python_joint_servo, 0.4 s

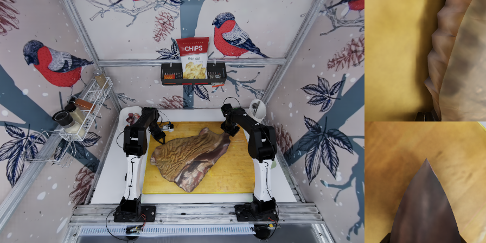R joints 11 129 107 -60 15 58, 465 -257 54, 17 -21 -96, -75 -66 1, 51. L joints -5 141 121 -87 23 53, 396 192 39, -32 -36 -88, -74 -48 47, 0. Camera -126 62 876, 65 0 -76, -1 -100 -1
right.servo_j([0.189, 2.245, 1.867, -1.052, 0.255, 1.016])
right.gripper.move(0.051)
left.servo_j([-0.095, 2.460, 2.114, -1.521, 0.410, 0.918])
left.gripper.move(0.000)

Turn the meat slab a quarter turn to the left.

right.servo_j([0.208, 2.401, 2.146, -0.951, 0.302, 0.831])
right.gripper.move(0.032)
left.servo_j([-0.073, 2.424, 2.020, -1.549, 0.431, 0.806])
